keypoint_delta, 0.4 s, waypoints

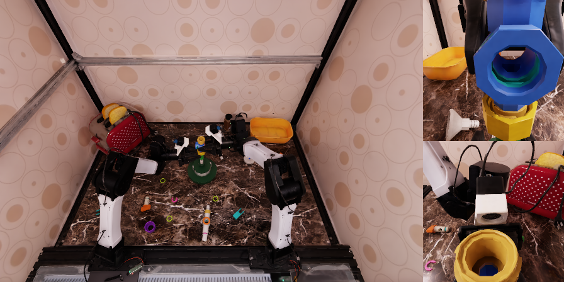R -40 669 535, -98 18 -1, -1 -2 100, 31. L -59 737 540, 100 3 9, 9 4 -100, 28. Camera 878, 1 77 64, 100 -1 0

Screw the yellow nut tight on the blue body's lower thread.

R491507473497501572520504550 L508496467496493572474493558
